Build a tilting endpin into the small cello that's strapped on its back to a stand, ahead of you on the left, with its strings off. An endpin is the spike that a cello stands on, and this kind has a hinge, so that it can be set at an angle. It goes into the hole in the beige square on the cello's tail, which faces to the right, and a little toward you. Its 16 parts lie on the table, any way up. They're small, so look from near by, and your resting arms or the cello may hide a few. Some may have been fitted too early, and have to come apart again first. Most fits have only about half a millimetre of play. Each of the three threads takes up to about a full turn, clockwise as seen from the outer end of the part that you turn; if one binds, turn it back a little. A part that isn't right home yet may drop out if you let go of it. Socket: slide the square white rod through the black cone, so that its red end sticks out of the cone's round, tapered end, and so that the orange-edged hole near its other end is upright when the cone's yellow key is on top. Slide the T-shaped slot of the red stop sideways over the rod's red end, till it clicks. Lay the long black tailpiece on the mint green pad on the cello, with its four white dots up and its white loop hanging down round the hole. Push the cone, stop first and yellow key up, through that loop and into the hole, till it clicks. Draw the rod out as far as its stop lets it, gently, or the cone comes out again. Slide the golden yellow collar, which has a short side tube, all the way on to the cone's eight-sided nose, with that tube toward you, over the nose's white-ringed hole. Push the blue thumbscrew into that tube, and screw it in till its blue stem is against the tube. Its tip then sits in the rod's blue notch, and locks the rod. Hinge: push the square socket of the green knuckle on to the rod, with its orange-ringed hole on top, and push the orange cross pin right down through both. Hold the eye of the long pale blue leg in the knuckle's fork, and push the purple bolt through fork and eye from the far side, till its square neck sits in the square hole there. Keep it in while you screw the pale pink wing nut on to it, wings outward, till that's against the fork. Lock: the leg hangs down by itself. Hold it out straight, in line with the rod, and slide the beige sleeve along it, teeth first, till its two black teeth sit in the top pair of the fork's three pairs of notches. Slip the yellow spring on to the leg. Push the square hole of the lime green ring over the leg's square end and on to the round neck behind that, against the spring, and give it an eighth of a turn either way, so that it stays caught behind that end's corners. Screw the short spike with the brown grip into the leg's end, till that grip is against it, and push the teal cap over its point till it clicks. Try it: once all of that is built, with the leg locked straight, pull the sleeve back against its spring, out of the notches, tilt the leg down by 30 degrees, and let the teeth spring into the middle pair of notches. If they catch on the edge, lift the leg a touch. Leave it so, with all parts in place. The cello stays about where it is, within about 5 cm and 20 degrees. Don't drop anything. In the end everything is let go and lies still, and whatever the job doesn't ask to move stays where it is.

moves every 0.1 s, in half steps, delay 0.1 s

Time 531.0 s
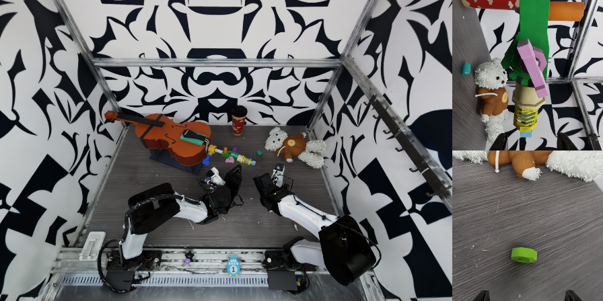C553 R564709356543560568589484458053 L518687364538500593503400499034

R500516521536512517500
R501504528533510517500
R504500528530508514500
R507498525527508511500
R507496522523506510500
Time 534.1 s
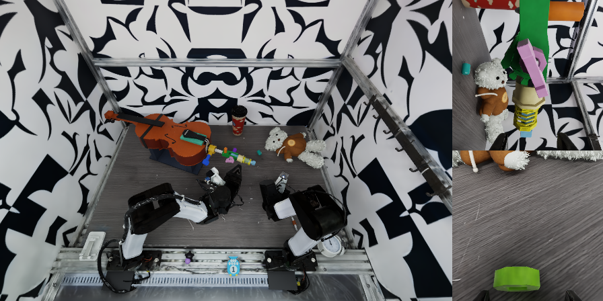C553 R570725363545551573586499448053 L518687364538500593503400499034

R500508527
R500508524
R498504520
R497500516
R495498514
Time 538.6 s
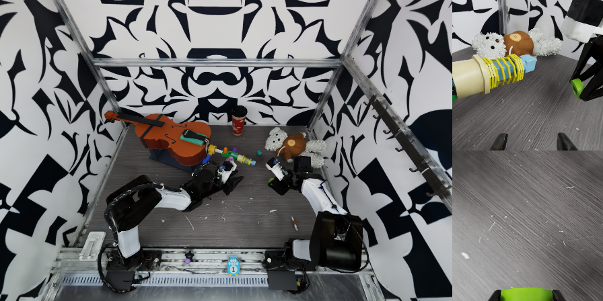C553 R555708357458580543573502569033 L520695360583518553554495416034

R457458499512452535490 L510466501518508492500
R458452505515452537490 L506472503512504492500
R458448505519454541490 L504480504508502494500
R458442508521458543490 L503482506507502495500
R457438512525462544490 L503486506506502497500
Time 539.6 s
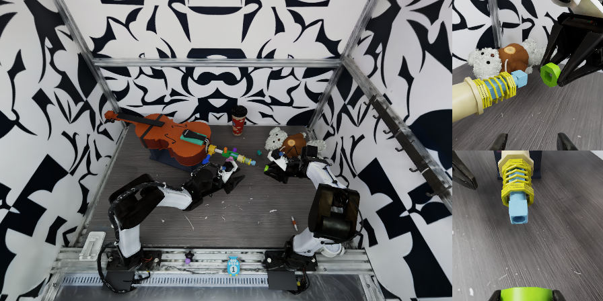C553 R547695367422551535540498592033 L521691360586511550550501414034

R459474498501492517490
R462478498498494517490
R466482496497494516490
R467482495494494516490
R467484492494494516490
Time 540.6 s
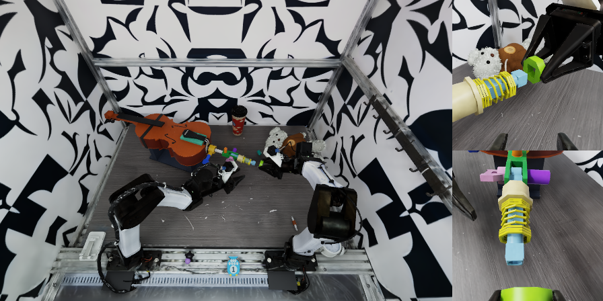C553 R541691370418545536537493593033 L521691360586511550550501414034

R482496481489494512490
R485498481491496510490
R489500485492496506490
R494504489493498505490
R498504493
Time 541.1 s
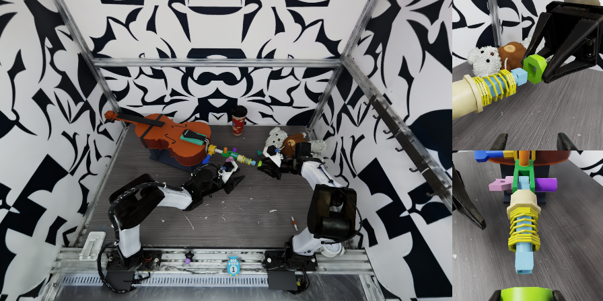C553 R539690369416542533535497594033 L521691360586512550550501414034

R500502497
R501504499
hold
hold
hold
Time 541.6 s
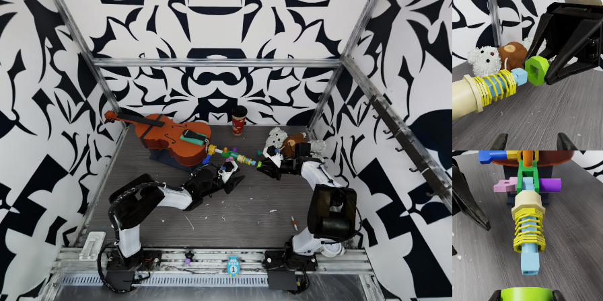C553 R538690368415542532535499594033 L521691360586512550550501414034

hold
R499500504500498497490
R498498509
R495496509
R492490512
R492486515506498497490
R491486516506500497490
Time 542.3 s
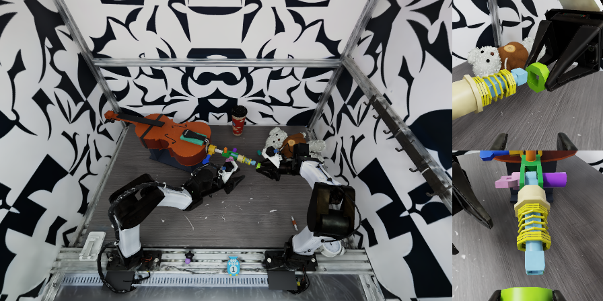C553 R537692367414543529533503594033 L521691360586512550550501414034

R495484517506500497490
R498486517508500497490
R501486517508502497490
R501486517508502497490
R501488517508502497490
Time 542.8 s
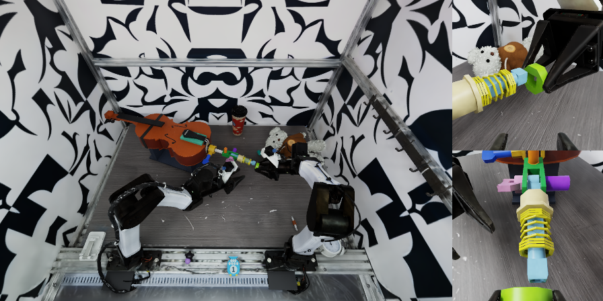C553 R536691368414542528533503594033 L521691360586512550550501414034

R502488515507502495490
R502488513507502495490
R503492511506502497490
R503498506
hold
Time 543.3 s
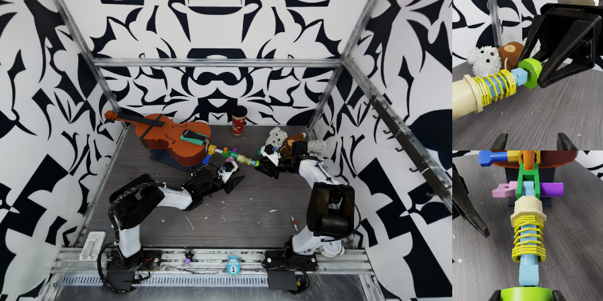C553 R536690369414542530533500594033 L521691360586512550550501414034

hold
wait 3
R499498501
hold
R497498503
R496498502
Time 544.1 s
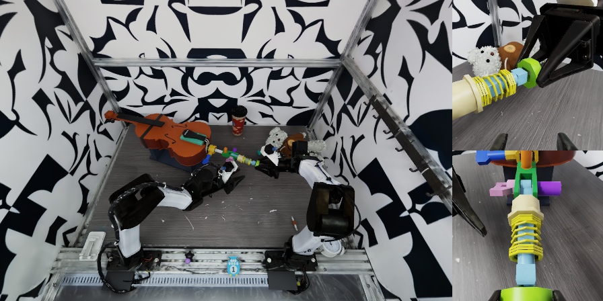C553 R536690370415543530534500594033 L521691360586512550550501414034

R496498502
R496498502
R494498503
R493498502
R489496503
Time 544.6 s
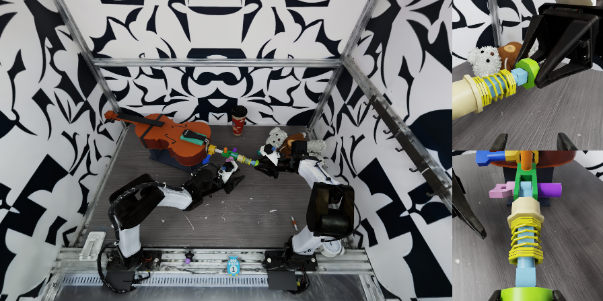C553 R536690370415543530533500594033 L521691360586512550550501414034

R486496504
R489496503
R488496505503500500490
R488496505
R489496503
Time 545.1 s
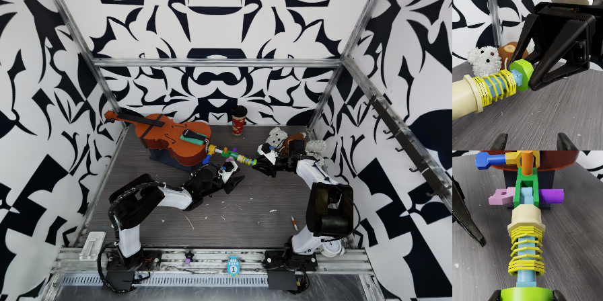C553 R533690371415543530533500594033 L521691360586512550550501414034

R489496503
R489498503
R486498504
R485498505
R485498505
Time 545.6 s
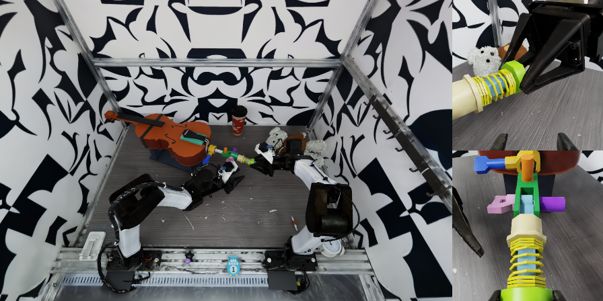C553 R531689372415543530533499594033 L521691360586512550550501414034

R485498505
R490500505
R497500503
R500502503
R503502503500502500490
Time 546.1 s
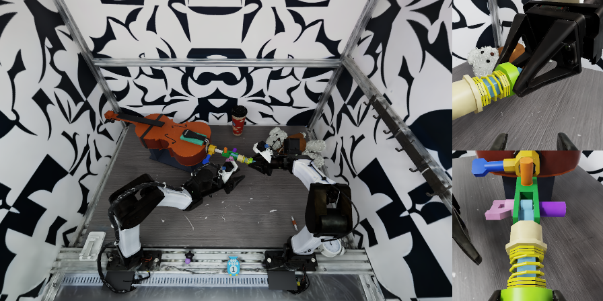C553 R529689372415543530533500594033 L521691360586511550550501414034

R503502503
hold
hold
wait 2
R501502501517502493490
R501502501531502490490
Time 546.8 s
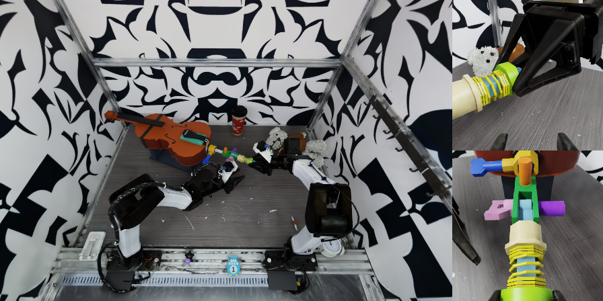C553 R529689373415543531534499594033 L521691360586511550550501414034

R500500500543504485490
R499494501551502482490
R497494503556502480490
R500496506556502480490
R500496506557504479490
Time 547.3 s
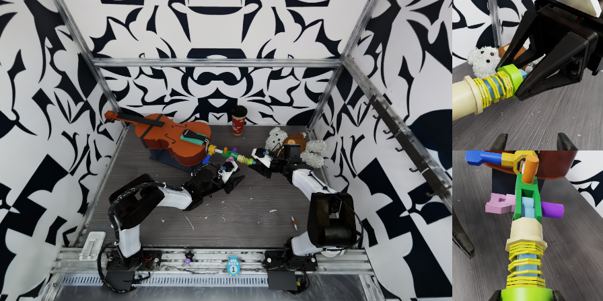C553 R530690372420541543535474590033 L521691360586511550550501414034

R500494508557504479490
R502494507558504477490
R502492507557504479490
R503492506553504480490
R504492504549504482490
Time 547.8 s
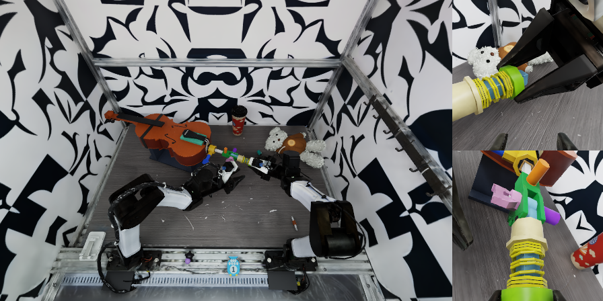C553 R530690372425533557533444576033 L521691360586511550550501414034

R504494504535504485490
R504494504522502490490
R504494504514502494490
R503496503510502495490
R503498500507502495490
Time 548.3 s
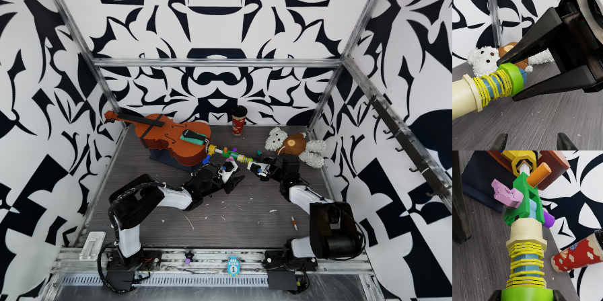C553 R530689373427528562530431566033 L521691360586511550550501414034

R503498500507502495490
R503498500506502497490
hold
hold
hold
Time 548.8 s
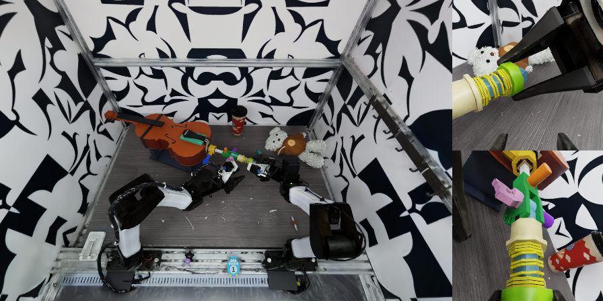C553 R530689373427528563529429564033 L521691360586511550550501414034

hold
R500500500500500500518
R500500500500500500518
R500500500500500500516
hold
R499504499
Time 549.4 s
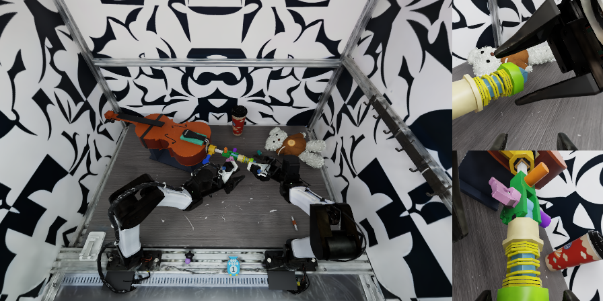C553 R530689373428527564529428563050 L521691360586511550550501414034

R499504499
R499504499
R499504499
R520496481
R545488462
R539488463
R541498464485502502500
R538520467470504503500
R542538471456512506482
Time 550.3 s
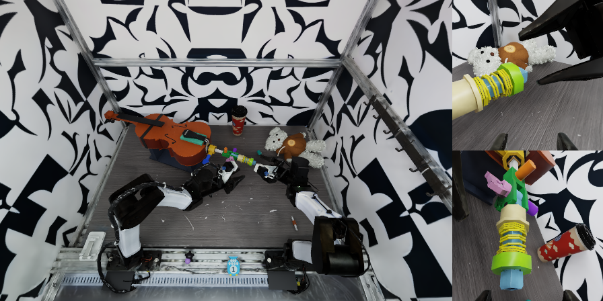C553 R538685369431527567531427561050 L521691360586511550550501414034

R541540478451518507482
R530542484449520508489
R532540488447526508500
R536540490447530508500
R539540489445532507500
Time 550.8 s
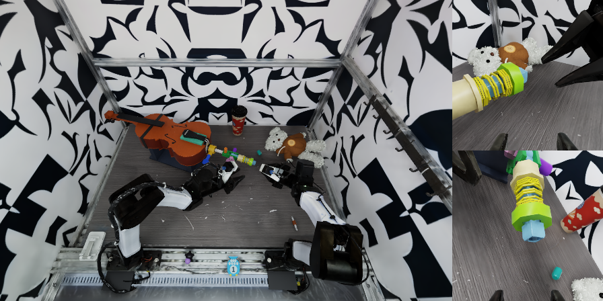C553 R545693366437542565540446574032 L521691360586511550550501414034

R539540487446534506500
R537542485445534504500
R537546480444536503500
R538548475444536503500
R538548470444536503500
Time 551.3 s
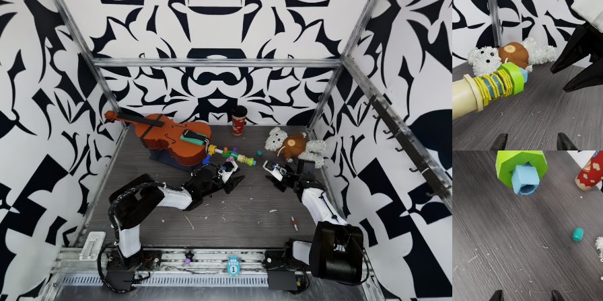C553 R551699364448559562555468577032 L521691360586511550550501414034

R539550465442538502500
R538546461443538500500
R538542458443538497500
R539538454445538496500
R539536451445538496500
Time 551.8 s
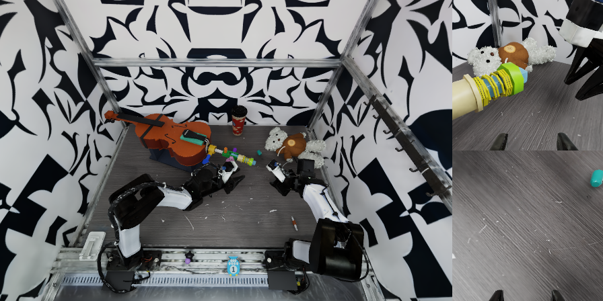C553 R557706358461577551569489571032 L521691360586511550550501414034

R538534446444538493500
R539532441444538493500
R539528436444536490500
R539524433444536490500
R539520427444536487500
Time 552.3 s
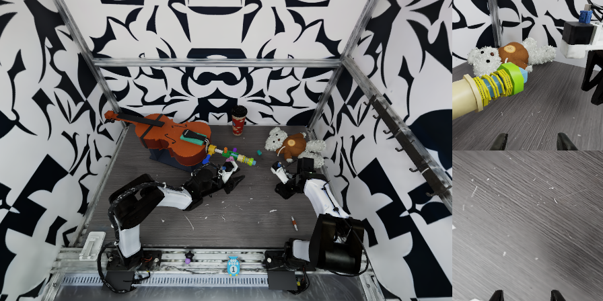C553 R564711350474590534582502557032 L521691360586511550550501414034

R539516424444536484500
R538512419445536483500
R539508414444534482500
R539504412444534479500
R541500410444534479500
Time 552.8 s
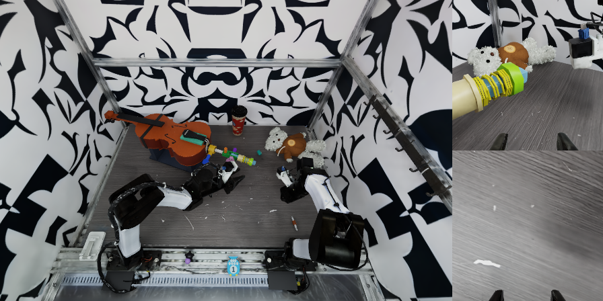C553 R570714340488598513592507539032 L521691360586511550550501414034

R539496409445532477500
R537494415449528479500
R531494423455522481500
R524502435465516485500
R518508447473512489500
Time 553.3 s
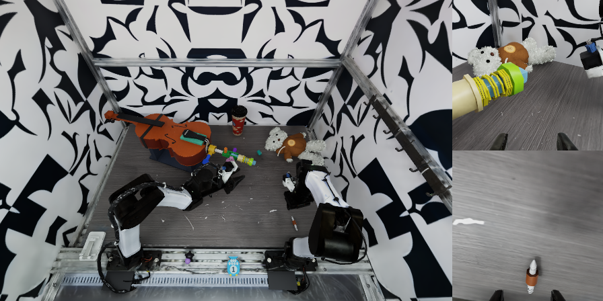C553 R576714329499600490597503523032 L521691360586511550550501414034

R512512454475510491500
R509516454476508494500
R508516459477508496500
R508516461480506495500
R508516464481506497500
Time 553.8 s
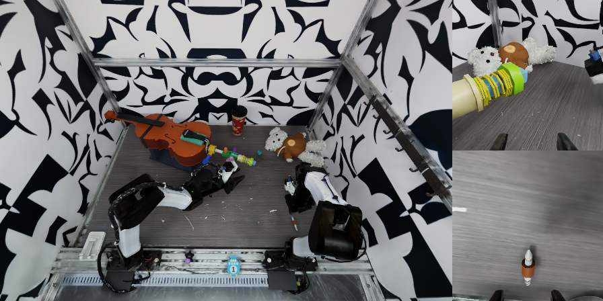C553 R578717325503599484598500520032 L521691360586511550550501414034

R507514466483506495500
R506510470484506497500
R504504474486504498500
R504502477486504498500
R503502476486504498500
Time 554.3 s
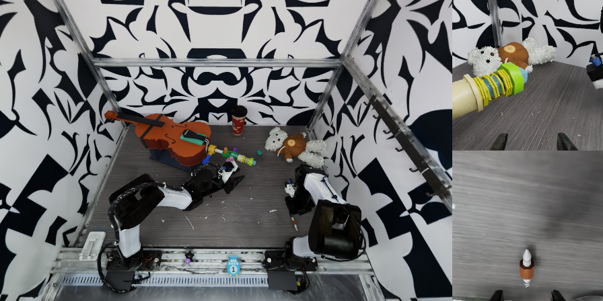C553 R578719323504598482598499518032 L521691360586511550550501414034

R502500477487504499500
R502500477487502499500
R502500477487502499500
R500498479489502501500
R501498484492502500500
R500498492
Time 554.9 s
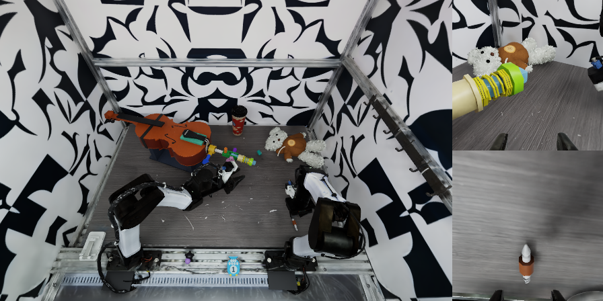C553 R579719321505597477599499517032 L521691360586511550550501414034

R498498496
hold
hold
hold
R499500504
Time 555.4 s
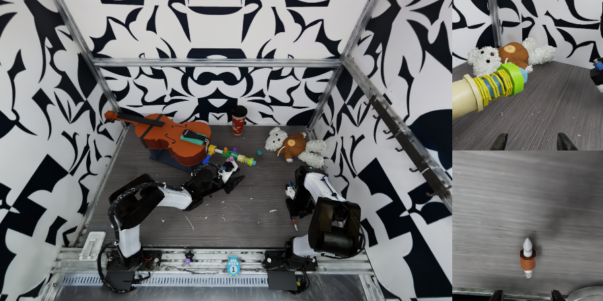C553 R579719320504597475599500516032 L521691360586511550550501414034

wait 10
R501518499
R503532494
R502536491
R501538487
R502536491
R504534493500496500500
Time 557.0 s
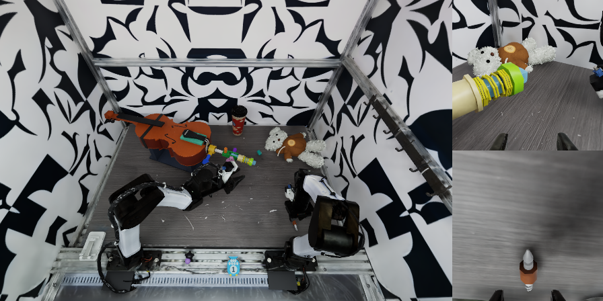C553 R579723319505597476599499516032 L521691360586511550550501414034

R504530493
R503526494
R504526493
R502526491
R504526490
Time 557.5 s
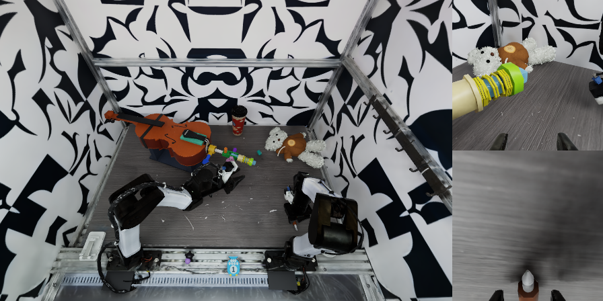C553 R579728318504597476599499516032 L521691360586511550550501414034

R502518491
R504512493
R503508494
R502508491
R501508490
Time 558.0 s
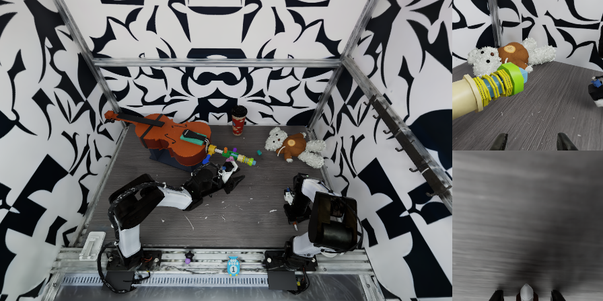C553 R579729319505597477599499516032 L521691360586511550550501414034

R501506490
R501506490497498500469
R501506490497498500469
R502506491497498500487
R500506492497500500487
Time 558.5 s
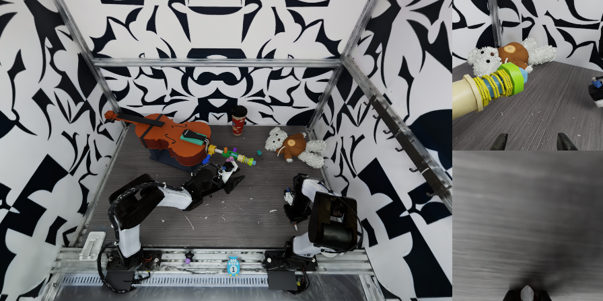C553 R579730318505597477599499517014 L521691360586511550550501414034

R500506492497500500487
R500506492
R500506492
R500506492
R500506492
R500506492
R500506492
R500506492
R500506492
R499472499
R499436504500502500490
R495426517504518498490
R493428532510532495490
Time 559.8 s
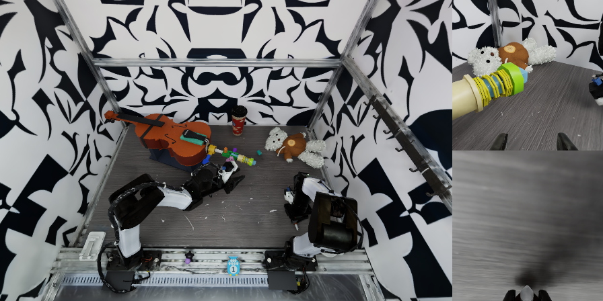C553 R580726320505597477599499517014 L521691360586511550550501414034

R487450529508546497490
R483464528506554497490
R479474532506556500490
R478480537507558501490
R477484541509560502490
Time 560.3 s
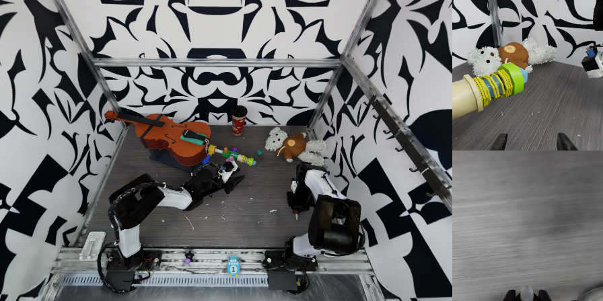C553 R580718327505598482599494491014 L521691360586511550550501414034

R477484544509560502490
R477486547509560502490
R476488548510560504490
R476490548509560505490
R476490554510560504490
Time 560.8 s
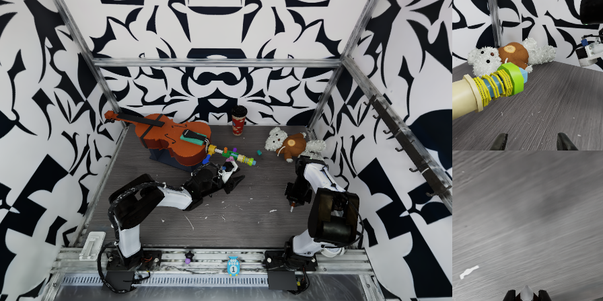C553 R577716335500599486590494458014 L521691360586511550550501414034

R477490558512560505490
R476490559512562505490
R476490559512562505490
R475492561510562507490
R475494561510560507490
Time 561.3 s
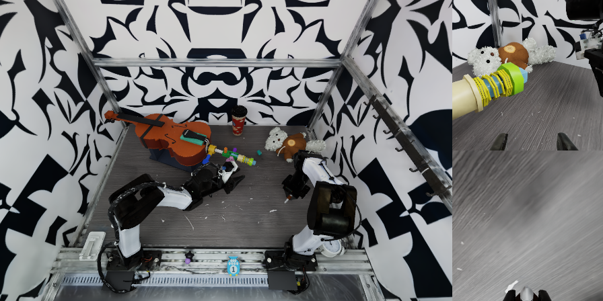C553 R575716343495599490570497429014 L521691360586511550550501414034

R475494561509560508490
R475494561509560508490
R473494562509560508490
R473494562508560510490
R473494562508560510490
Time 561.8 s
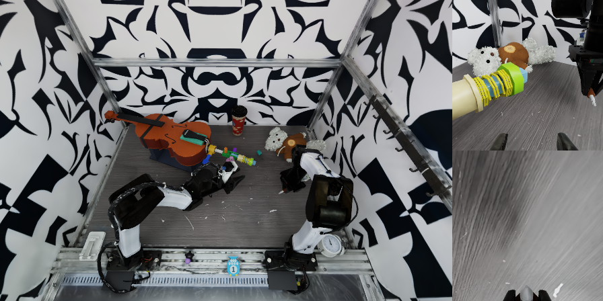C553 R572716352490599495542500409014 L521691360586511550550501414034

R473496562506560511490
R472498561506560511490
R471500562505560512490
R471502562504560514490
R471504562504560514490
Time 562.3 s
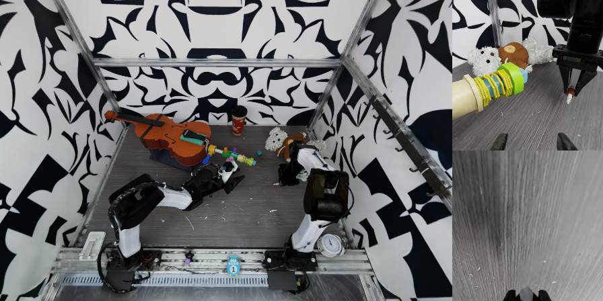C553 R568717361485599501508502400014 L521691360586511550550501414034

R471506562504560514490
R470516557504554514490
R473520551504548514490
R477522544503540511490
R481516536505530510490
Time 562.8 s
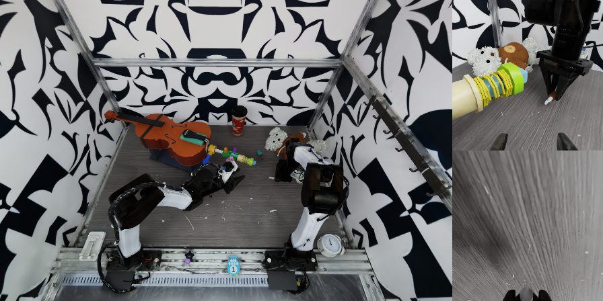C553 R565722369480598505476500403014 L521691360586511550550501414034

R483516528505518507490
R485516519503510506490
R488520511502506504490
R488522505
R487524502
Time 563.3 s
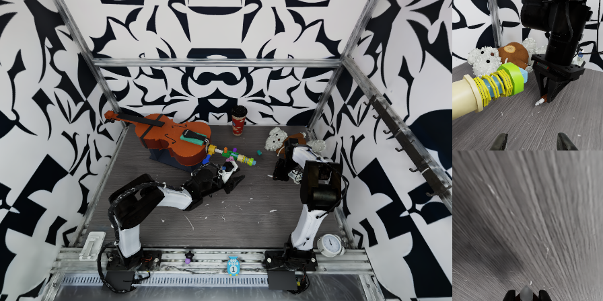C553 R564725373479597509467501406014 L521691360586511550550501414034

R488524505
R488518505
R488512505
R487506502
R487506502
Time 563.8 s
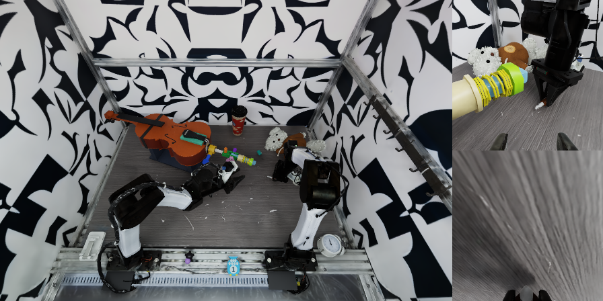C553 R565727373479597509466502406014 L521691360586511550550501414034

R487506502
R489504501
R494504500
hold
hold
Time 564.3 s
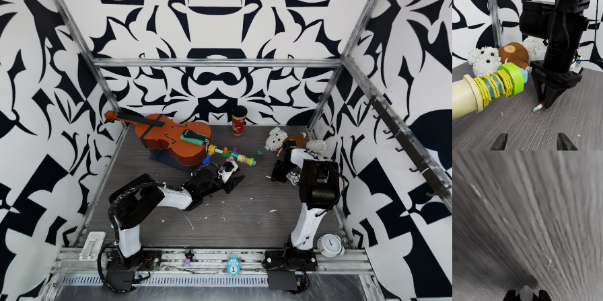C553 R563728373478597509466501406014 L521691360586511550550501414034

R500504500
R501506499
R500508500
R500510500
R501510501
R501510501
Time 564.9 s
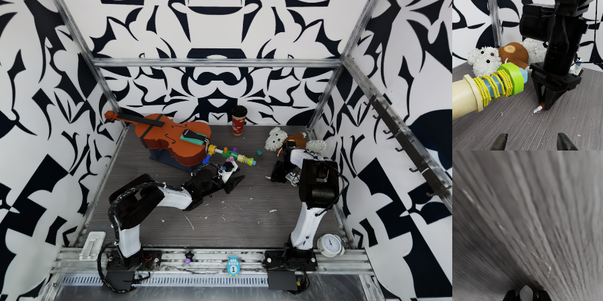C553 R563729373477597509466501406014 L521691360586511550550501414034

R501506501
R500500500
hold
R500498500
R501496501
R503494500
R503492500
R503490500
R503490500
R503490500500500500521
R503492500500500500521
R503492500500500500518
R503492500
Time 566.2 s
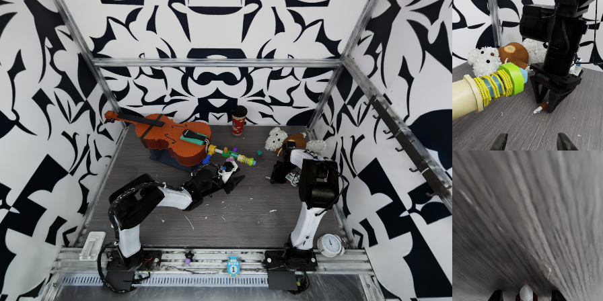C553 R563729373477597509466501406033 L521691360586511550550501414034

R503492500
R503492503
R502492504
R502492504
R507464504
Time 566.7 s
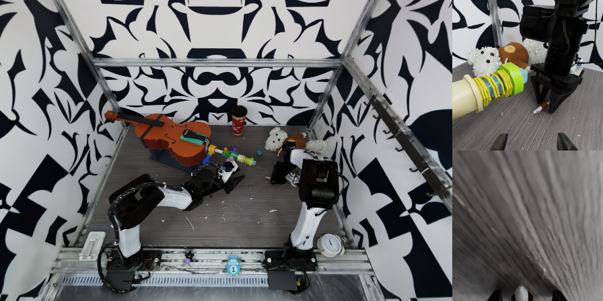C553 R563729372477597508466499406034 L521691360586511550550501414034

R514436499
R519414493506494500500
R523406483507486501500
R521422471509470502500
R518440459507456504500
